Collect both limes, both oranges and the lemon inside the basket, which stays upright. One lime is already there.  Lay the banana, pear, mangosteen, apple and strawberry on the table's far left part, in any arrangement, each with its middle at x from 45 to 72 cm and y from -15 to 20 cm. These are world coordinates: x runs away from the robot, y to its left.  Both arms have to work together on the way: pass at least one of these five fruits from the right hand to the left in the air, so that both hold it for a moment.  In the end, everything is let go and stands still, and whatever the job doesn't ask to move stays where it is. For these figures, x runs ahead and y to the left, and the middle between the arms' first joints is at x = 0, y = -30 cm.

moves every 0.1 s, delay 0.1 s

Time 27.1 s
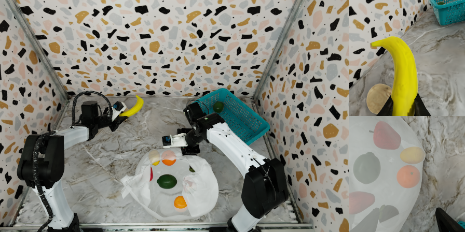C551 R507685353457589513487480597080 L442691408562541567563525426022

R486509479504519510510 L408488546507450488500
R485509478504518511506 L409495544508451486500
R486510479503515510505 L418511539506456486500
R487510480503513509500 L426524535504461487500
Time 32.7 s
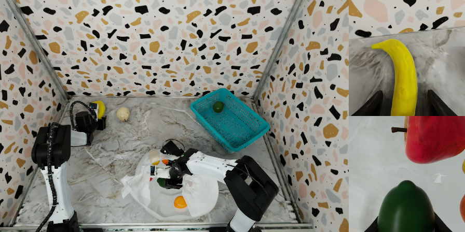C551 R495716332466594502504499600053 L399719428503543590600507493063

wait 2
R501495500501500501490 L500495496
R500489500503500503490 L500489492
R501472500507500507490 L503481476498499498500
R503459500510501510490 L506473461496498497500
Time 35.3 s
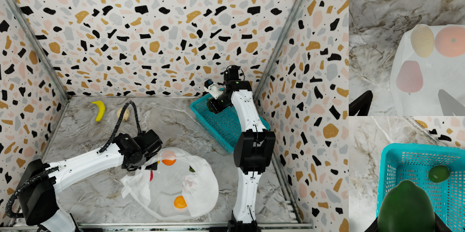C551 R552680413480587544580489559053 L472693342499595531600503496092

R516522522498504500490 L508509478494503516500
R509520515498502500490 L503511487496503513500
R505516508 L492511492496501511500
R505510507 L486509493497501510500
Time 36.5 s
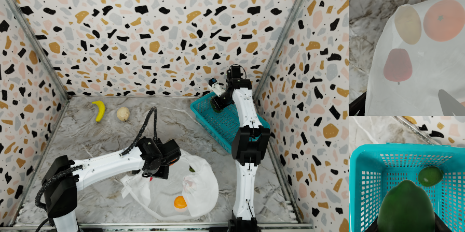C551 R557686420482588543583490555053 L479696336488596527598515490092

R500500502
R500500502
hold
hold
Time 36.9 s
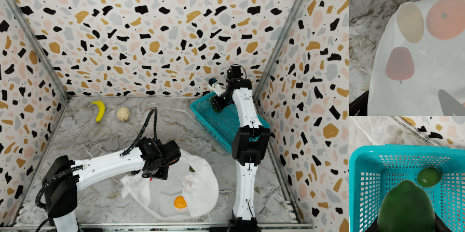C551 R557686421482588544583490555053 L478696335486595527598517490092

hold
R500505501 L499504500499500501500
R500510502 L498507500
R500525503496500500490 L495518501496499505500
R500539502493500501490 L492528502494498508500
R500555500490500501490 L489537502493498511500
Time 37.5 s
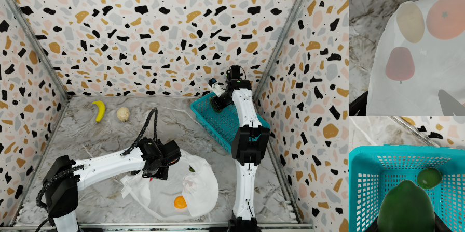C551 R557689422482588543583490555053 L478697335485595526598518490092

R500563498489500501490 L486538503492497511500
R499556495489500501490 L485534503493496510500
R499545495491500500490 L485531504494496509500
R499531496494500500490 L487527502494497508500
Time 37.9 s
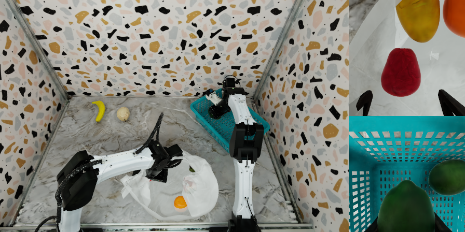C551 R558708421481593533583497556053 L475708336474595519596528491092

R499522496496500500490 L488524502495497506500
R499516496496500500490 L490518501496498505500
R499514496496500500490 L492514501497498503500
R499510495497500500490 L493510500497499503492
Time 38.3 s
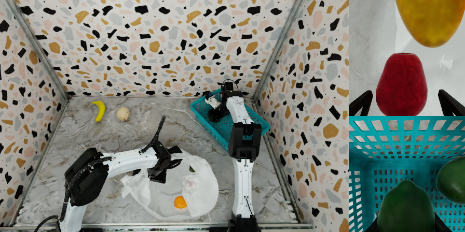C551 R558714421481594530583499556053 L473714337468594515594533492092

R499505496 L494508500498499502492
R499500497499500500530 L494505499498499502461
R499500496498500500530 L495502499499499501465
R499499495498500500519 L495502499499499501482
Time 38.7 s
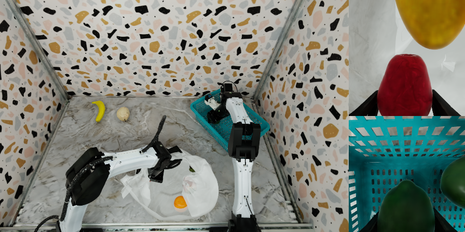C551 R558716421481594529583500555072 L472714337468594514594534492063

R499499495 L495502499499499501493
R499500495 L495502499499499501493
R499499495 L495502499499499501493
R499499496 L495502499
R500499497 L496502499
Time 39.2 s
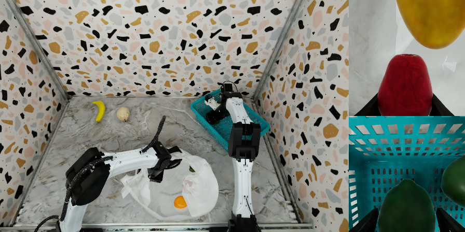C551 R558717420481594528583500555081 L472715337467594514594534492058

L497501499
L498500499
L498500499
R500498501
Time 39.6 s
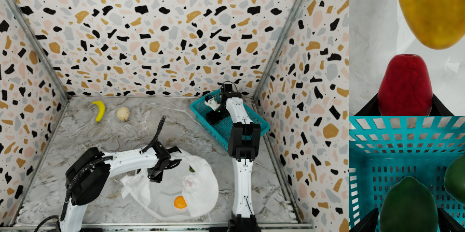C551 R558717420481595527583501555081 L471715337467593514594534492058

R500498501
R500498501
R500498501
R500498501
R500498501
R500498501
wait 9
R501493500501500500500 L500493500501500498490
R501486499502500500500 L500487500502501496490
R504468497506500499500 L499468502505501491490
R506450496509501498500 L500450505509502487490
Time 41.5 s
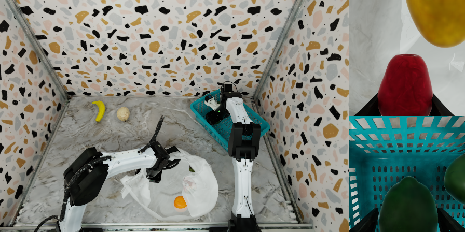C551 R558716419481595527583501555081 L470714337467593514594534493058

R506430491513501495500 L483446520509499487490
R506419489516500493500 L464452533508496490490
R495426477515498490500 L445472543503494497490
R484437470514496488500 L439486545500496502490
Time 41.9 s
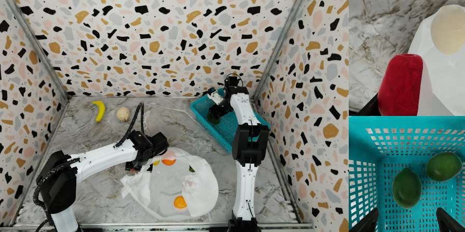C551 R559696416486591538584491554081 L462698343478595520598522502058

R468459461510492488500 L442493545498498504490
R455473458508488488500 L443494546498499504490
R450488456506486488506 L444494550499499504490
R450497456505485488506 L444496554499499504490
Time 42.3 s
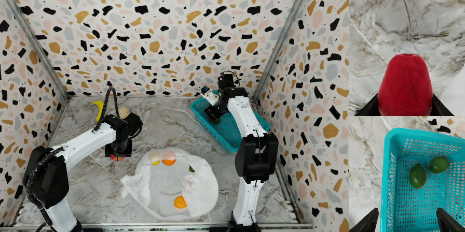C551 R548681401491589545577478560083 L439696356473596513596525513058

R451505458504485488506 L444500555499501505490
R451509459505484488500 L443501555499501505490
R450513460505483488500 L442501556500503505490
R450515460506482488500 L440500557501503505490
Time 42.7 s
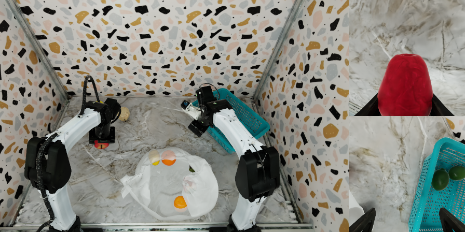C551 R530682384492590544561469573089 L419697371470595507594528520058

R449514461506481488500 L439501557502504505490
R449515460507480489500 L439502557502505505490
R452516462506481490500 L442504554503505505490
R455518463506482491500 L446505551504505505490
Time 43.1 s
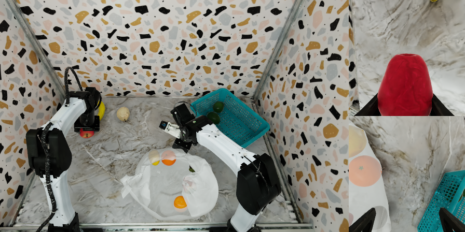C551 R511688368492589544538462584089 L398698386468595505593530523058

R464517470505485492500 L456507544504504505490
R471517475503487493500 L464507539504503505490
R482515486502492495500 L478508529504502504490
R490517492500495496500 L487509522503502503490
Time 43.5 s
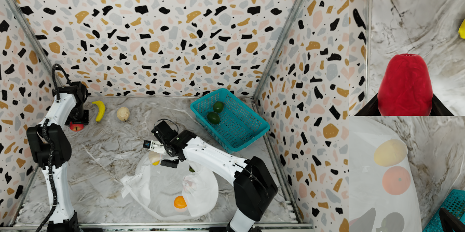C551 R498692356490589544519458589089 L383701397466594506592531524058

R497517498499498496500 L495505516503502503490
R501516500499499496500 L497501517504502503490
R501515500499499496500 L498499516504502503490
R501514500500499496500 L498498515504502503490
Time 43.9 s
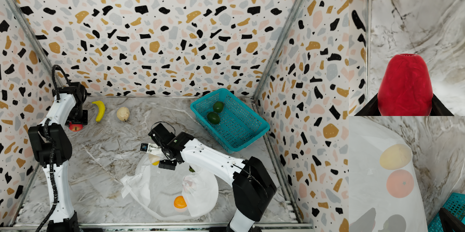C551 R496693355489589544516458589089 L381703398466594505592532524058

R501514500500499496500 L498499514504502503490
R501514500500500496500 L498500514504502503490
R501512500499500497500 L499500513504502502490
R500507500 L499500511504502502490
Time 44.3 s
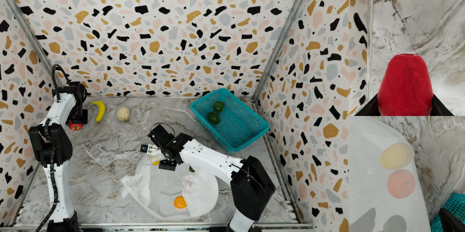C551 R496696355491590544515458589089 L380703400465593506591533524058

R500502501 L499499508503501501490
L499499505
L500499502
hold
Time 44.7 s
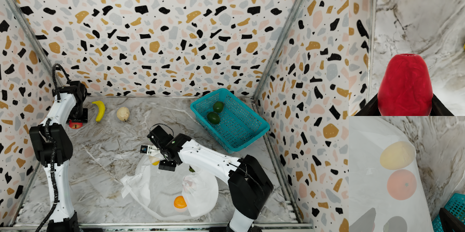C551 R496696355492590544515458589089 L380703401464593509591533524058

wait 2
R502506500498503500500 L501503499
R504511501496507499500 L501505499499500500490
R504523506494509497500 L501513499497500500490
R504532510492512495500 L501520498495500499490
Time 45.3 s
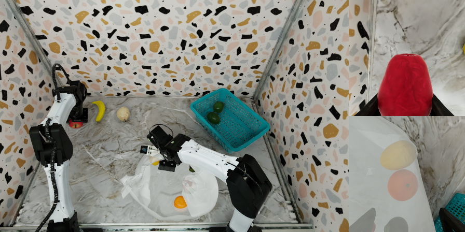C551 R496698355493590542516459590089 L380703402464593510591533524058

R503533514492509494500 L501527497493500499490
R503530517494507494500 L501528498493500499490
R504522515495505496500 L501522498495500499490
R503517513496504497500 L501517497496500499490
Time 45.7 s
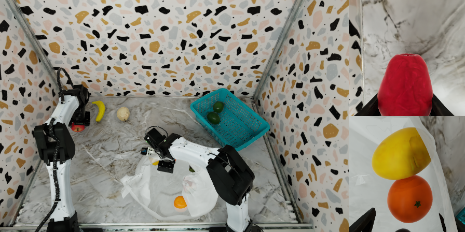C551 R497712358504594534519466592089 L380711402464593504591534522058

R501510510498503498500 L501510497497500499490
R500505507499503499500 L501508498
R500500505499502500495 L501506498
R500497505500502501495 L501504498
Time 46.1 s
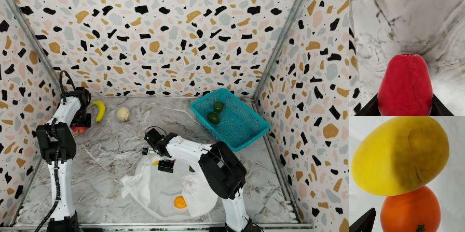C551 R498717360507595531519468593089 L380715402465594502592534521058

R500495505 L501501498
R500496504 L501501498
R499496503 L501501498
R500496503 L501501498
R500494503500502501467 L501501498499500500530
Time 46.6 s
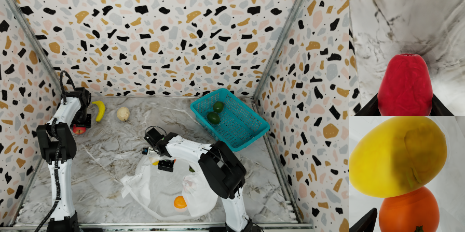C551 R498717360507595531520468593085 L380715402465594502592534521058

R501494501500501501467 L501501498499500500530
R501496499500501500483 L501501498499500500519
R501497498500501500492 L501501498
R501497498500500500492 L501501498
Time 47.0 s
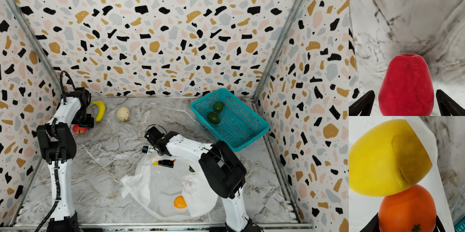C551 R498716361507595532521467592061 L380715402465594502592534521086

R500497498500500500492 L501501498
R500497498 L501501498
R500497498 L501501498
R500497498 L501501498
R500497499
R500497500
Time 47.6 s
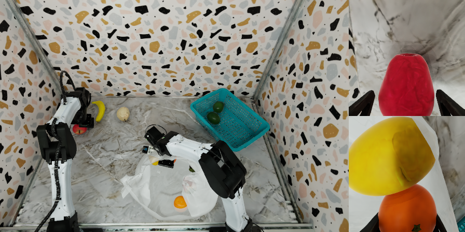C551 R498716361507595531521468592061 L380715401465594501592534521086

R500497500
R500497500
R500497500
R500497500
R500497501
R500497501
R500497500
R499498500
hold
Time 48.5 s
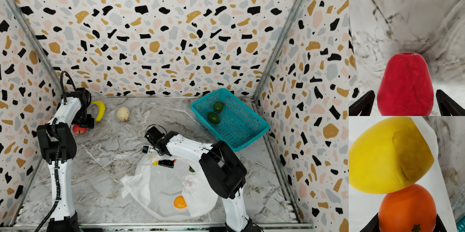C551 R498715361507595532522468592061 L380715401465594501592534520086

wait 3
R501496499 L501493500501500500500
R502491499501500501490 L502486500503500500500
R503477497504500504490 L511470497505501500500
R504465495506500507490 L520453494508502500500
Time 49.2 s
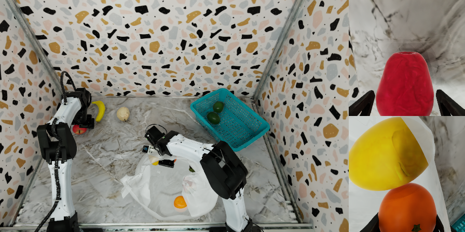C551 R498714361506594532522467592061 L381716400465594499592535520086

R513456494508502508490 L541442485510502500500
R520454496508504508490 L557438478512501499500
R533463501506508507490 L569450470512499498500
R543471507504511505490 L572464467511496497500
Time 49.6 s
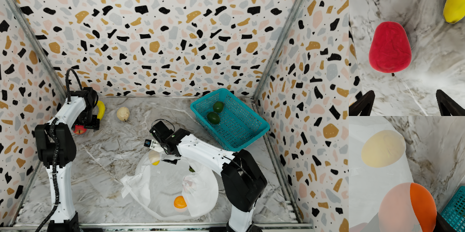C551 R501697360497591542527460588061 L394705393465594503593534515086

R550482511501514503490 L570477465511494497500
R551487512500515503490 L568482466511492496500
R550491513499516502490 L568482465512493495500
R550493514499516503490 L568481466513494494500
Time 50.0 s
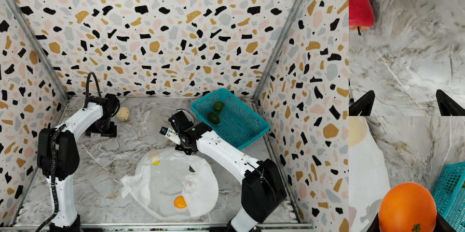C551 R518687365501588547543457579061 L418701379465594507593533515086

R549494515499517503490 L569482464514495493500
R548493518499517503490 L570483464513496492500
R546492520500517503490 L570486463513497491505
R545489522501517504490 L570487463512497490505
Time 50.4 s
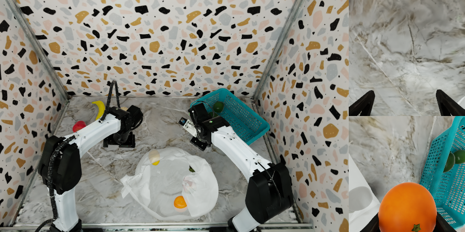C551 R536685370510588546559458569061 L442699365468594516594530514087

R545491524501516504490 L570488461511497488500
R546495524499516503490 L570487462511497487500
R546500525498516503490 L570488461510496486500
R546504526498516503490 L571488461509496485500
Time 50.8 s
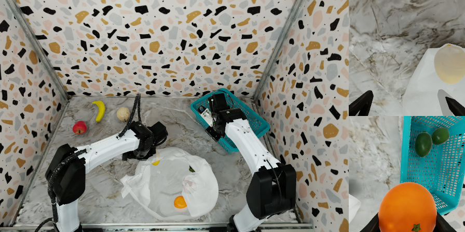C551 R554679377517587546572457554061 L466698352475593525597523511090

R546505525498515503490 L573488462508494483500
R547504526498515504490 L576489464507494482500
R547505527499514504490 L576494463505493482500
R548507527499514504490 L575498461503492482500
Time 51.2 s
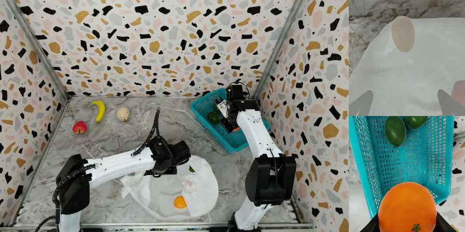C551 R571677384525588542582458539061 L489696337488593534599509510090

R544512525498512503490 L571498463502493482500
R541515525498511503490 L568498466501493483500
R531520521497508503490 L557498473500495485500
R523525518496506503490 L548499478499496488500
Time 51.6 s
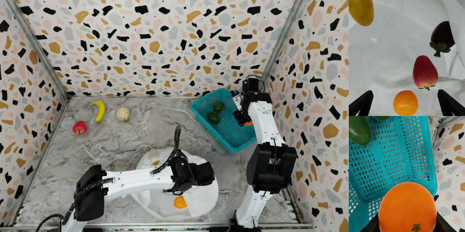C551 R587678391530588537587459527061 L511697324500593537599495511090

R512524513496502503490 L531501486498498492500
R504522510496500503490 L522502493498499495500
R500517508498500503490 L512500497498499497500
R499512508 L509498499498499497500
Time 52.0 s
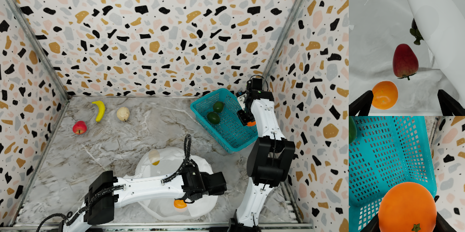C551 R592682393531589533589461524061 L520699320505592538599490512090

R499510508 L506496498498499497500
R499510508 L505496498498499497500
R499511508 L505496498498499497500
R499511508 L505496498498500497500
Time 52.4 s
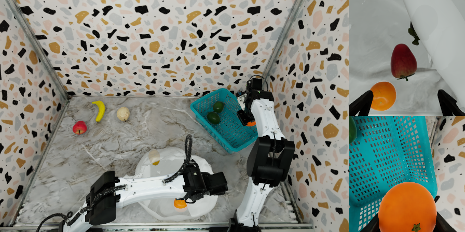C551 R592682393530589533589461524061 L521699320505592538599490512090

R499510506 L504496498498500497500
R500506505 L503498498
R501500504 L502498499
R501498503 L502498500
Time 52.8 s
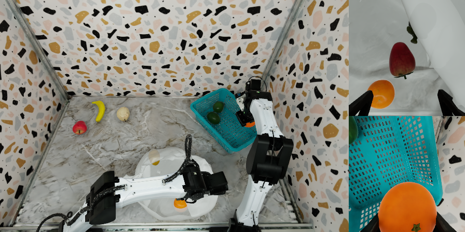C551 R591685394528591531589463525061 L521699319506593536599489513090

R501498502 L502497501
L501497501
L501497501
L501498501
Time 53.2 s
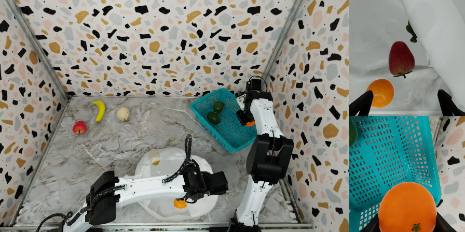C551 R592685395528590533590463525061 L522699319507593536598488513090

L500498501
L500498501
L499498501
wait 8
R501503504501500500490 L499502501500499501500
R501506508503500499490 L499505503
R502521511 L498515507500498504500
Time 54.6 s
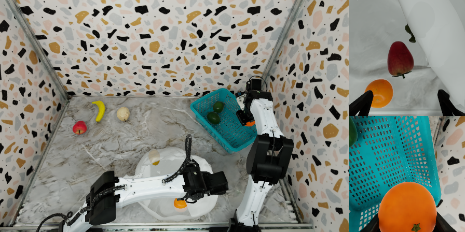C551 R592685395529590533589463524061 L522698319507593536598487513091

R502536512 L498526511499497506500
R501556505496500501490 L497536515498496508500
R500567501493500501490 L496545517498496510500
R499562496491500501490 L496548516498496511500
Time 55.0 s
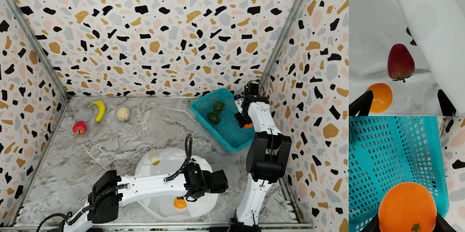C551 R592695398529590533589463524060 L522702322504593536598490515091

R498552493491500501490 L497545513498497510500
R498537494493500501490 L498536511498497507500
R498529494494499501490 L497531510499498507500
R498523493495500501490 L497525508499498505500
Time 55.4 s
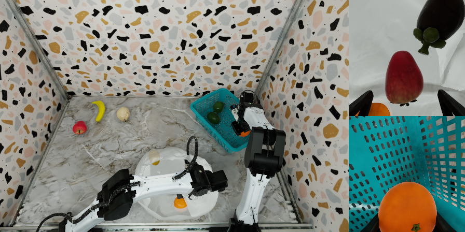C551 R592709396527593526590466527060 L521712325497594534598497518091

R498520492495499501490 L498523506499499505500
R498516491495500501490 L498520504499499505489
R498513492495500501490 L498518504499499505489
R498512492496499500530 L497515504499499504460
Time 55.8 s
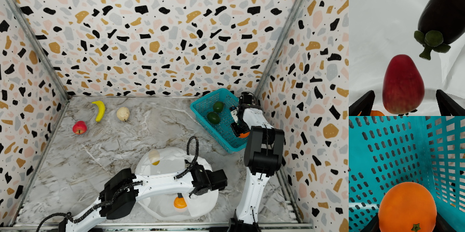C551 R592712396527593524590467528060 L521714326496594534598498518083

R498512492496500500530 L496513503500499503460
R498511493496500501519 L496513503500499503476
R498511492496499501500 L495513502499499504493
R498510492496500500500 L495512502499499504493
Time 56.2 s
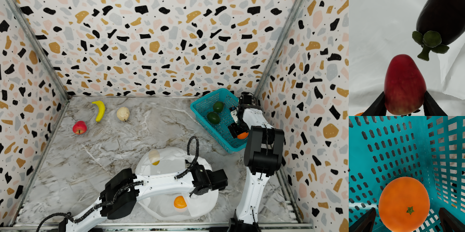C551 R592713396527593524590467528089 L522714326496594534598497518047

R498508493496500500500 L495512502499499504493
R499504497 L495512503499499504490
R500502498 L496512502499499504490
L496512502500499503490
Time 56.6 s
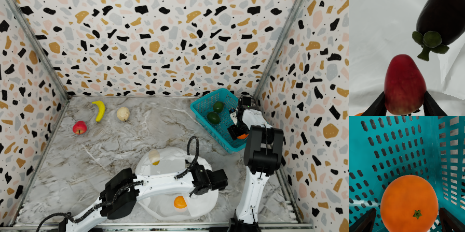C551 R592715394526594521590468529089 L521714326496594534598497519047

R501498500 L496511502500500503490
R501498500 L496510501500500503490
R501498500 L496509501
R501497501 L496509501
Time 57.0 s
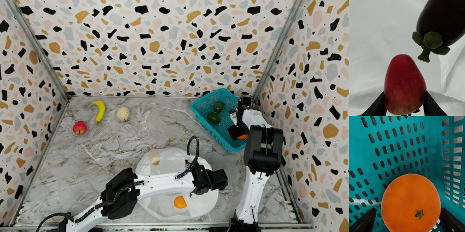C551 R592715394526594520590468529089 L522715327496594534598498519047

R501497501 L496509501
R501498502 L496508501
R500497502 L496508501
R500498502 L496508501
R500498502 L496508501
R500498502 L496508501
R500498502 L496508501
L496508501
L497508501
L497508501
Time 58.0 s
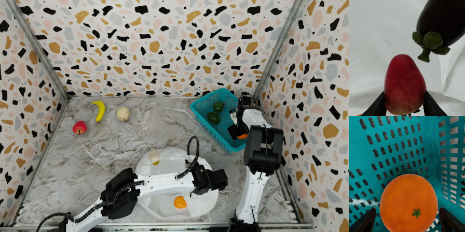C551 R592715394527594520590468529089 L522715327496594534598498519047

L496508500
L496508500
L496508500
R499494499502499500500 L496501499500500501490
R498488498 L496494498500500500490
R495469496507500500500 L493475496501502497490
R492451494512500500500 L489455495502503493490
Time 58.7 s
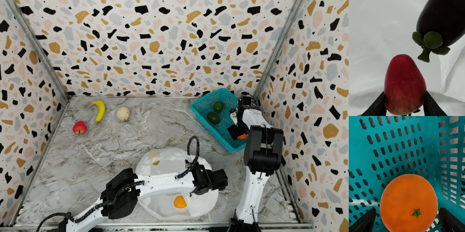C551 R592715394527594521590468529089 L521715327496594534598498519047

R479432489517502502500 L469447509501503494490
R467422487521503504500 L455441525501502494490
R448433482519502508500 L445446542501502493490
R436450477516502512500 L442455550501503493490
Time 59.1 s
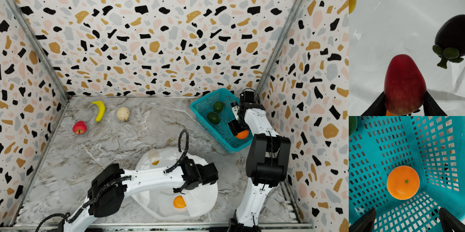C551 R587695392528590535591464521089 L509707331494594533598500520047

R427472473511501515500 L441468548501504494490
R424484472507500516500 L444474546501505494490
R423493472504499516495 L445477545502505494490
R424496473503498516495 L446477547503504493490
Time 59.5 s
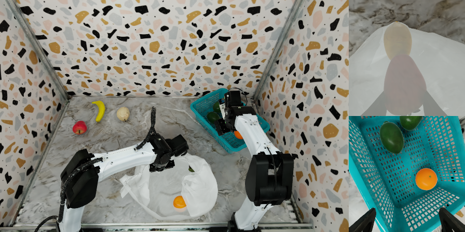C551 R564685384517588545594471520088 L485702348490595530597502525047

R424501472500498516495 L445477548505503493490
R425504472498498516500 L445477549506502493490
R426507473497498515500 L445478550507502494490
R426509472495498514500 L446478551509502494490
